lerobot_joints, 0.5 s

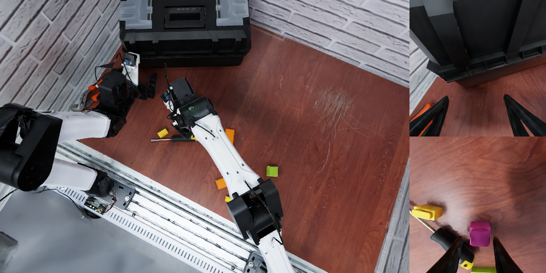R joints 55 145 130 -61 -4 -17, 304 150 30, 7 23 -97, 95 -30 0, 49. L joints 7 92 23 42 -7 2, 385 369 68, 86 23 -46, 21 -97 -9, 90. Camera 143 3 754, 20 10 -97, 44 -90 -1
{"right_j1.pos": 55.3, "right_j2.pos": 145.1, "right_j3.pos": 130.1, "right_j4.pos": -61.2, "right_j5.pos": -4.0, "right_j6.pos": -17.3, "right_grip.pos": 55, "left_j1.pos": 6.6, "left_j2.pos": 92.3, "left_j3.pos": 23.5, "left_j4.pos": 42.5, "left_j5.pos": -7.3, "left_j6.pos": 2.3, "left_grip.pos": 100}

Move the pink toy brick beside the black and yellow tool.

{"right_j1.pos": 55.4, "right_j2.pos": 145.4, "right_j3.pos": 126.9, "right_j4.pos": -56.9, "right_j5.pos": -4.0, "right_j6.pos": -16.7, "right_grip.pos": 11, "left_j1.pos": 6.6, "left_j2.pos": 92.3, "left_j3.pos": 23.5, "left_j4.pos": 42.5, "left_j5.pos": -7.3, "left_j6.pos": 2.3, "left_grip.pos": 100}
